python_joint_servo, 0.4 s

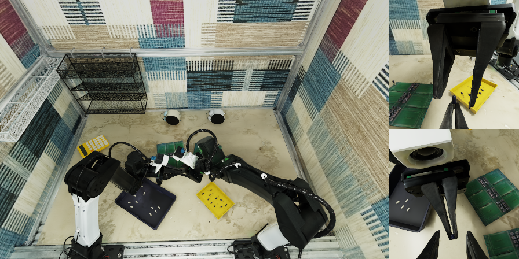R joints 36 84 53 -15 -25 -24, 276 -22 137, 25 71 -66, 94 -35 -1, 32. L joints -26 119 39 79 69 1, 279 -5 113, -8 -100 0, -100 8 1, 3. Camera -127 -61 884, 63 -1 -77, -3 -100 -1
right.servo_j([0.633, 1.470, 0.919, -0.263, -0.438, -0.425])
right.gripper.move(0.032)
left.servo_j([-0.460, 2.076, 0.687, 1.370, 1.201, 0.018])
left.gripper.move(0.003)

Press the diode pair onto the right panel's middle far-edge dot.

right.servo_j([0.633, 1.470, 0.919, -0.266, -0.438, -0.430])
right.gripper.move(0.018)
left.servo_j([-0.460, 2.076, 0.686, 1.370, 1.201, 0.018])
left.gripper.move(0.000)
